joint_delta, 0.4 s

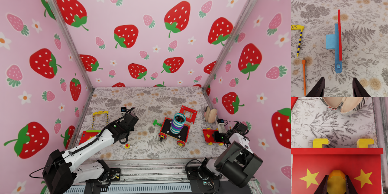R joints -46 71 35 -31 -19 -39, 216 -455 55, 50 -5 -87, -8 -100 1, 26. L joints -44 67 49 -38 -33 -39, 269 177 159, 70 8 -71, 11 -99 -1, 42. Camera -132 66 863, 67 -2 -74, -2 -100 1

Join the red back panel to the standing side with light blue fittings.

R565481516483517546474 L463447486549482683501
